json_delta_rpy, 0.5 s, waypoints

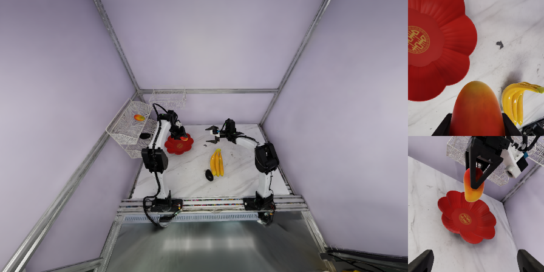R 421 29 213, 9 97 -22, 87 3 49, 83. L 413 209 203, 16 -39 -91, 7 -91 40, 43. Camera -135 64 872, 64 -1 -77, -2 -100 0

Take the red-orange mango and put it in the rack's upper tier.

{"right": {"position": {"x": -34.6, "y": -62.4, "z": -45.7}, "rotation": {"roll": -4.8, "pitch": 21.4, "yaw": 1.7}}, "left": {"position": {"x": 23.2, "y": 123.8, "z": 147.4}, "rotation": {"roll": 7.9, "pitch": -26.3, "yaw": 21.9}, "grip": 0.00}}
